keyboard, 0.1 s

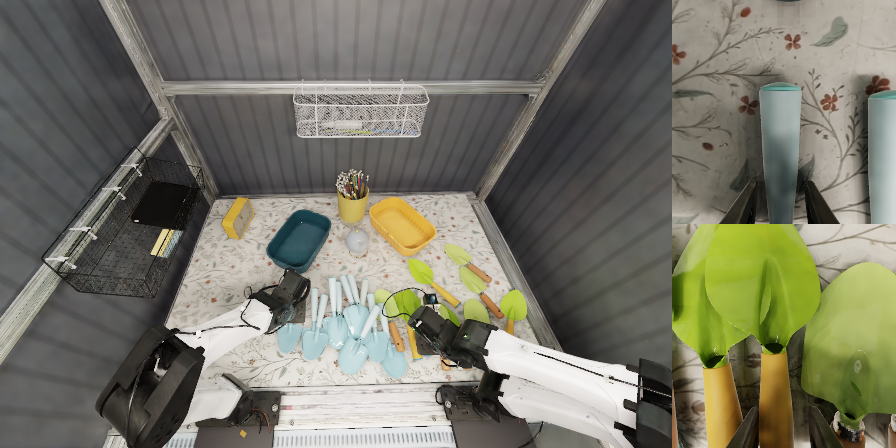R 254 774 210, 1 93 38, 100 -2 2, 37. L -142 781 292, 0 93 37, 100 1 -1, 36. Camera 799, -1 78 63, 100 1 0

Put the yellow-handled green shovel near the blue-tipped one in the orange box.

R> x1
